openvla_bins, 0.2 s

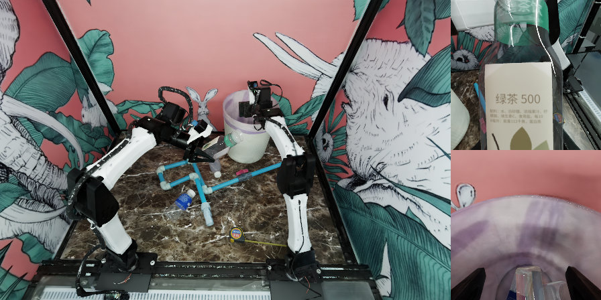R 112 -207 978, -20 -35 92, 98 -15 16, 84. L -43 12 713, 91 39 14, -21 72 -66, 51. Camera 882, 2 -65 -76

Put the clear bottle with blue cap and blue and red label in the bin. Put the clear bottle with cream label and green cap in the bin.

116 119 94 128 97 123 232 128 128 128 128 129 128 99
